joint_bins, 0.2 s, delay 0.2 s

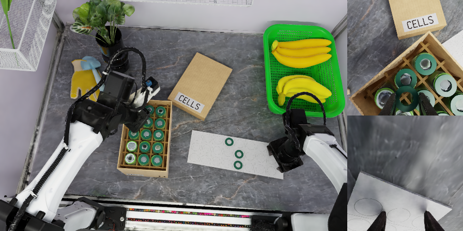R joints 2 90 48 -54 -1 67, 216 -297 18, -10 1 -100, -91 -41 9, 49. L joints -20 80 70 -51 10 19, 311 160 179, 37 -31 -88, -66 -75 -1, 30. Camera 43 53 901, 34 2 -94, 6 -100 0

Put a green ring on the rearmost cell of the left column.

128 128 128 128 128 128 139 131 131 126 128 129 129 72
